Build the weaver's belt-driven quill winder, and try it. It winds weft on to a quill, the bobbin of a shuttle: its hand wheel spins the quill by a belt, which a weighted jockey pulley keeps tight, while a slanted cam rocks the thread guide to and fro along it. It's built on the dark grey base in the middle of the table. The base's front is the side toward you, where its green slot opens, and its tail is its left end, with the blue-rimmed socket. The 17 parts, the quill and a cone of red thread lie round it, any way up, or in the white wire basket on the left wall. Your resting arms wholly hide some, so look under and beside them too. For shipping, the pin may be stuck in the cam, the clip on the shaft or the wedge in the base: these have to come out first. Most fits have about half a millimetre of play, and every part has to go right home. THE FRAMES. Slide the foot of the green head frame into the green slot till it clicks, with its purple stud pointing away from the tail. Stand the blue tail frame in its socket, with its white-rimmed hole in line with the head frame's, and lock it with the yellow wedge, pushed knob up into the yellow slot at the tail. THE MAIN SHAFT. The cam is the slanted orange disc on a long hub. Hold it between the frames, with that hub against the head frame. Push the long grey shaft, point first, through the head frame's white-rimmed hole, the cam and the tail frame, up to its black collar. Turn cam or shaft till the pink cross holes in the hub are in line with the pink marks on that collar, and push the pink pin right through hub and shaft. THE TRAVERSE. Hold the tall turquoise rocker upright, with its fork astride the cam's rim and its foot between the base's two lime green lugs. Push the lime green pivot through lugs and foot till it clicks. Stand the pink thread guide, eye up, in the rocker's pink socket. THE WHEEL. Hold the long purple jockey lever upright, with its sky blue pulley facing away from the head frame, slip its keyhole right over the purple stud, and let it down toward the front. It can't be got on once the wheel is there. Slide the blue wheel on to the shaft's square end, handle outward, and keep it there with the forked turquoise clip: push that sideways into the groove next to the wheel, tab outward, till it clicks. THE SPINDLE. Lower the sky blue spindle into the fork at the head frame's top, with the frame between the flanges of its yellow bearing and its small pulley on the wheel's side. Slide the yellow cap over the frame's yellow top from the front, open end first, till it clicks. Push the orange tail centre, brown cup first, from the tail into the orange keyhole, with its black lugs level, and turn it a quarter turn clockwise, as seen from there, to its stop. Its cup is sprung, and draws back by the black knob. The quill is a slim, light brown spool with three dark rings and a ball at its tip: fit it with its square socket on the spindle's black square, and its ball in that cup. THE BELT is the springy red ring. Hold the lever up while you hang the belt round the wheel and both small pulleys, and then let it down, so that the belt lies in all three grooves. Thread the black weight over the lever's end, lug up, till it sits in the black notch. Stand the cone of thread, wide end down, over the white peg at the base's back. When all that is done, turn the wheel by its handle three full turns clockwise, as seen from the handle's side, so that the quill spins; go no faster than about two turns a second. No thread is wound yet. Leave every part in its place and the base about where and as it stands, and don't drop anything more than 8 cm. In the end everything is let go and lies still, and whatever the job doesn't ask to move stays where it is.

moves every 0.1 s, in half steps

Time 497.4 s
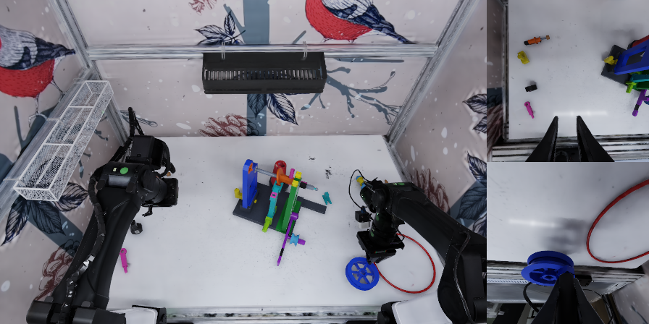C550 R592695324503597474599499511017 L448657351499591541600500501025

hold
hold
hold
hold
hold
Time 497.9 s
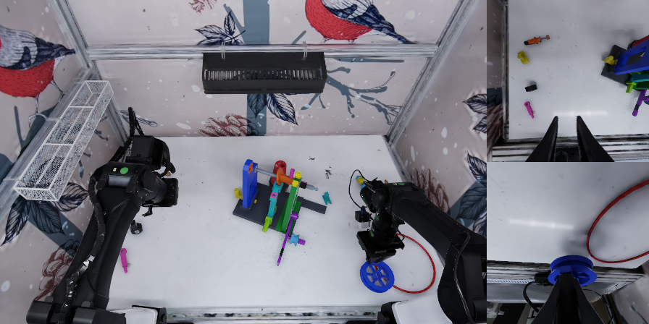C550 R592695324503597474599499511017 L448657351499591541600500501025

hold
hold
hold
hold
hold
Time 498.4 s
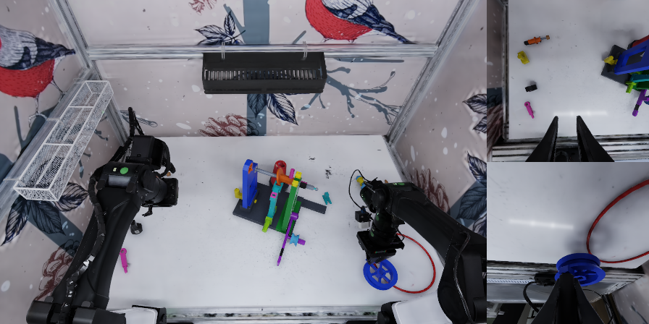C550 R592695324503597474599499511017 L448657351499591541600500501025

hold
hold
hold
hold
hold
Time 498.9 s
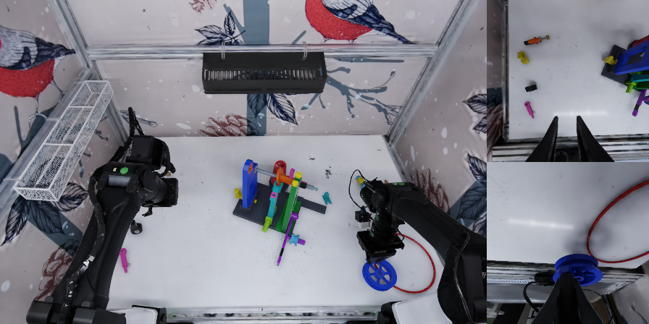C550 R592695324503597474599499511017 L448657351499591541600500501025

hold
hold
hold
hold
hold
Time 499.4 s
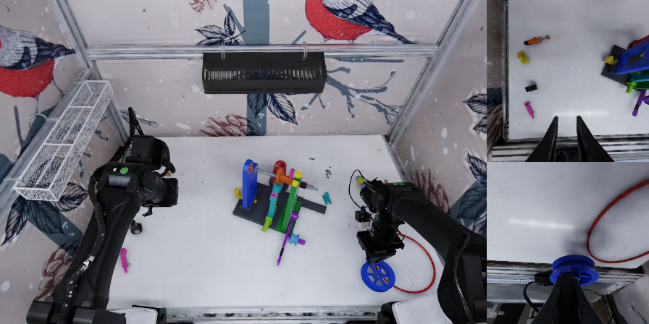C550 R592695324503597474599499511017 L448657351499591541600500501025

hold
hold
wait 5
L519502515507504500500
L538502529516510501500
L573502552526516498500
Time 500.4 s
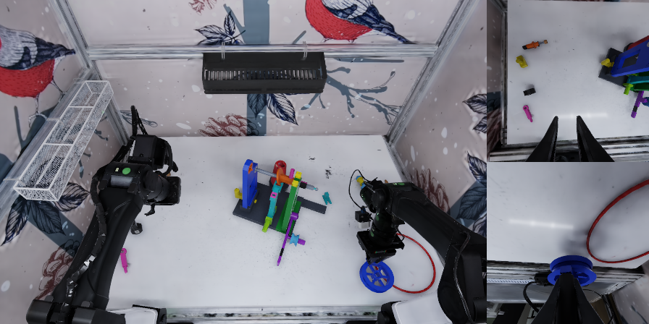C550 R592695324503597474599499511017 L451657354501589545600500498025

L597504567535520496500
L626496575545522490500
L644488579552522485500
L664478566559522478500
L674466556559522472500
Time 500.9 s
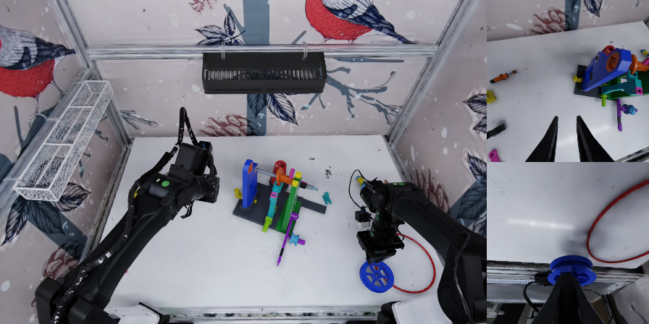C550 R592695324503597474599499511017 L479659363519575563597496476025

R497492520509494508500 L677456530558522463500
R494482538517490519500 L678446515557522456500
R488466573537478532500 L673444486552520450500
R484452601553468543500 L671444467547520446500
R484442621571454546500 L662446441541522441500
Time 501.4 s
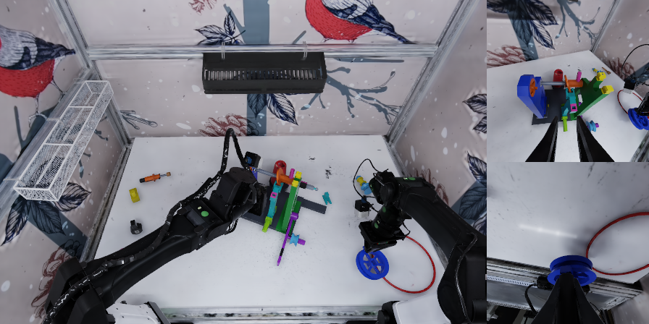C550 R591691333491599488598511519017 L516655358549548573586484452025

R483434632587442547500 L652448426537522436500
R487442631597432541500 L632466409528520435500
R489450630607426534500 L618478401522520433500
R491458623614422523500 L593514424514516439500
R488466613619420517500 L575540450507512444500
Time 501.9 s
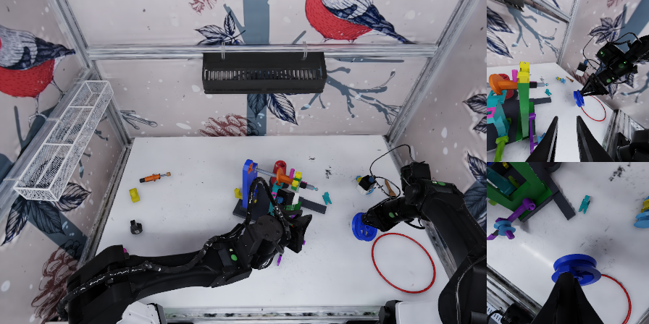C550 R591685353465589529581513557017 L542659338573522564568467434025

R476456604623422509500 L548566503505504454500
R467440601630424506500 L527574542504500462500
R447414589635424505500 L508558562506498468500
R434396576636426504500 L496544566508500471500
R426386552630428506500 L494522548509504475500
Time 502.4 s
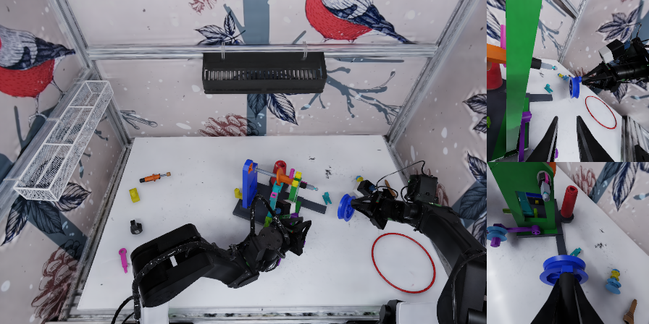C550 R584681366441557557553474581017 L546681349573515567566459437025

R425380530625432505500 L496514531510506480500
R424390513606440504500 L500498510508508484500
R427404500590448502500 L503486498507508487500
R436424499567464502500 L504482492504506489500
R444442503548476501500 L503488490504506492500
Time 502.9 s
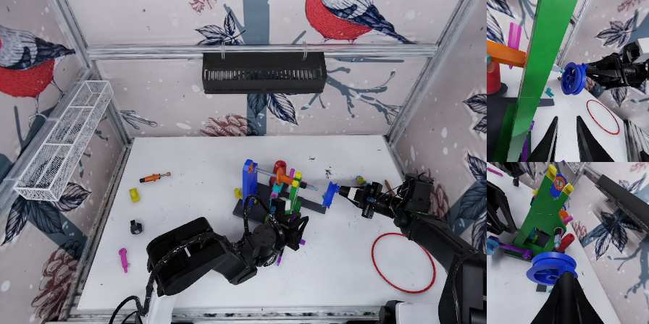C550 R571669369422527557531439573017 L545682352575508566562457435025

R463458501533486500500 L501494492502504496500
R481468502524492502500 L501498492
R496476501518496501500 L500502493
R496482498514498502500 L498506494
R496486498511496501500 L499506496
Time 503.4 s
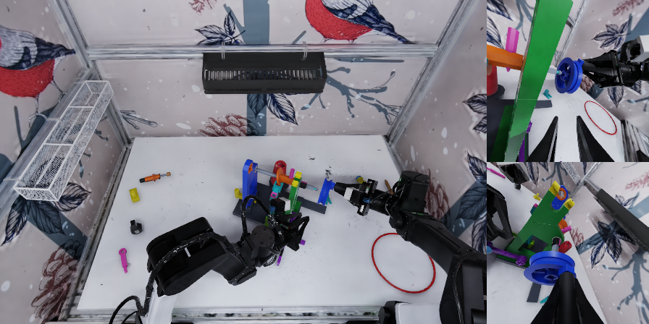C550 R568666370420523556529433569017 L545681351576506565561456434025

R496486495511496501500 L500506497
R498486497511496501500 L502504499
R498488497508498501500 L502504499
R499490498507500500500
R500492500
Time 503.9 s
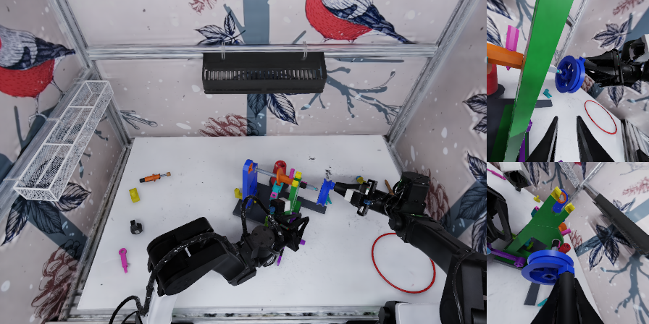C550 R568665369419520556528431566017 L545682351576506565561456434025

R500494500
hold
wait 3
R495502504
R489502506
R486502508
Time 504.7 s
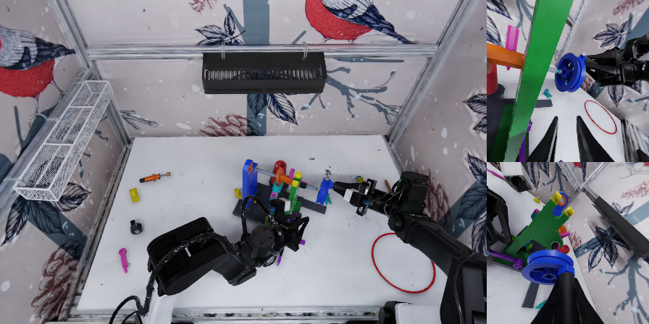C550 R566664369419519555528430566017 L545682351576506565561456434025

R486502511
R489504516
R491504517
R499504521
R504504525
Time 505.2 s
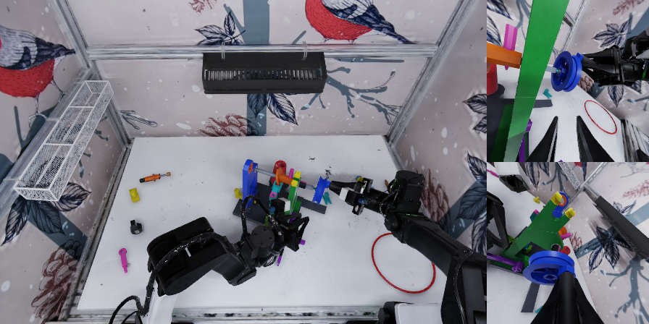C550 R564664370419520555528430566017 L545682351576506565561456434025

R507502522
R507500525
R508502527
R509502528
R509502528
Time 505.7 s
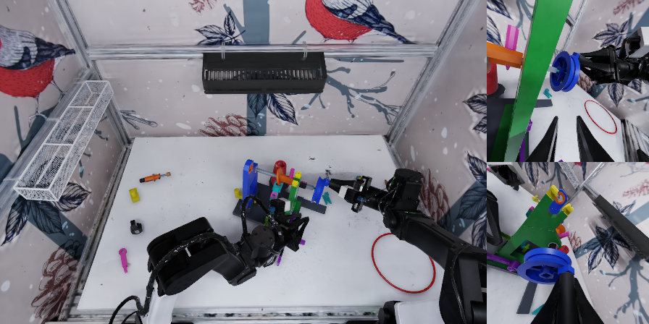C550 R564665373419520556528430565017 L545682351576507565561456434025

R510502523
R509502518
R508502517
R507502515
R508502514
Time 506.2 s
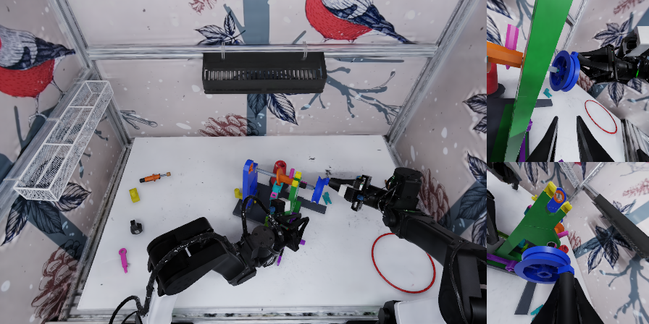C550 R565665374419520556528430565017 L545682351576507565561456434025

R508502514
R506502511
R505500506
R502498503
hold
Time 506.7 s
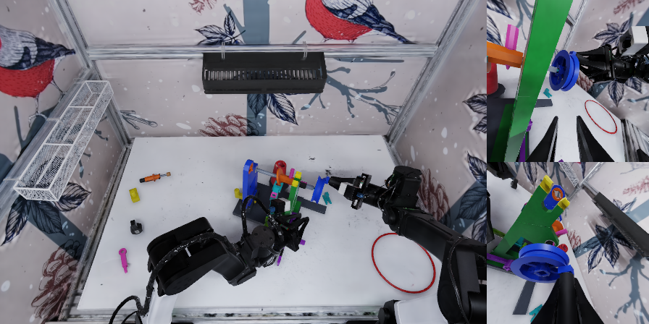C550 R565665375419520556528430566017 L545682351576507565561456434025

hold
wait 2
R494500502
R487500503
R481500505
R479498509
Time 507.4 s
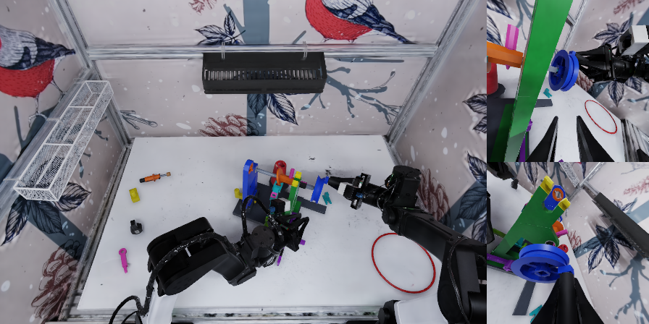C550 R564665375419520555527430566017 L545682351576507565561456434025

R477498510502500499500
R479498511
R479500511
R479500511
R480498510
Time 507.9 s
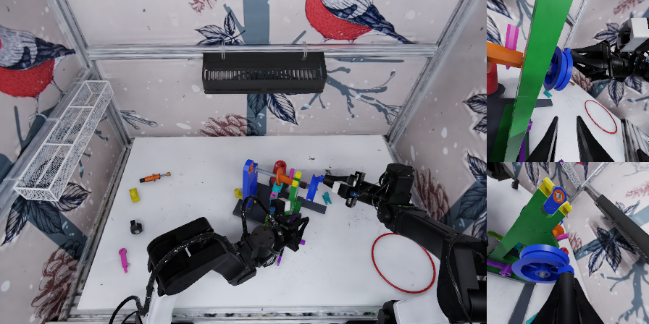C550 R561665376419521554526429566017 L545682351576507565561456434025

R480496507500500503500
R485498507
R489498506
R492498503
R492496503
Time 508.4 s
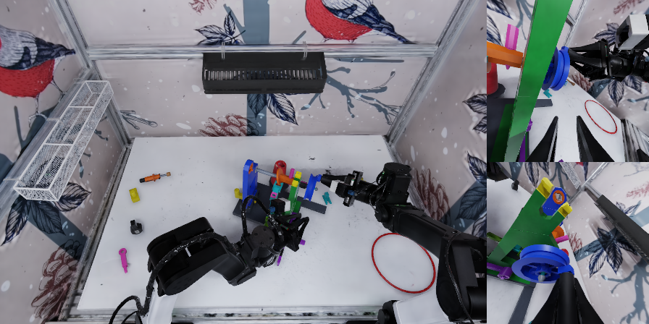C550 R559665377418520554526430566017 L545682351576507565561456434025

R492496503
R492498503
R494498502
R497498502
hold
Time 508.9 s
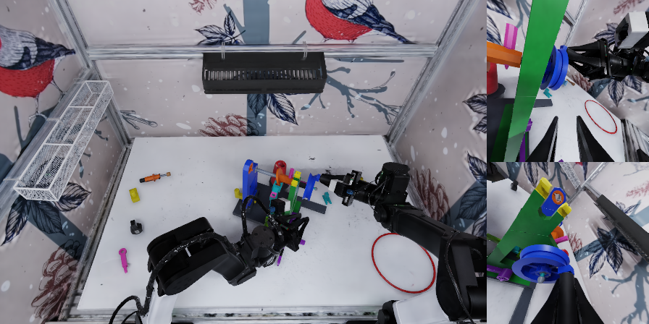C550 R559665377418520554527430566017 L545682351576507565561456434025

hold
hold
R499500506
R499504511
R505512524
